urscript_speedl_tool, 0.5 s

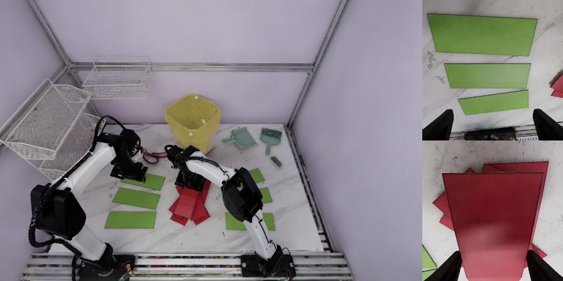R -81 834 401, -1 100 0, 96 1 -28, 73. L -321 763 407, -1 100 -2, 98 0 -19, 85. Camera 905, 1 78 63, 100 -1 0

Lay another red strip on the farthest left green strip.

speedl(in_tool([0.086, 0.115, -0.032, 0.00, 0.00, 0.51]), a=5) # right
rq_move(68) # right
speedl(in_tool([0.014, 0.131, 0.030, 0.00, 0.00, 0.00]), a=5) # left
rq_move(20) # left
